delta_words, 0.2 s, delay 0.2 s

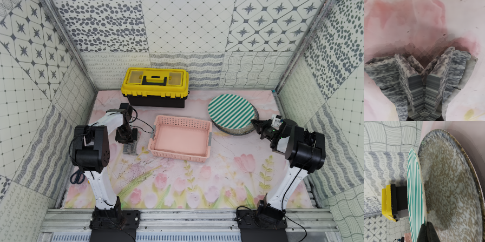R 370 866 582, -52 29 81, 21 96 -21, 3. L -274 913 483, -3 100 1, 100 3 6, 10. Camera 933, -1 83 56, 100 1 0

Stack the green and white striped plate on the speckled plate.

R right 5 down 10 near 1 tipaway 2 cw 2 tipright 2 close 3 L right 10 down 7 near 8 tipnear 2 cw 1 tipright 2 close 10
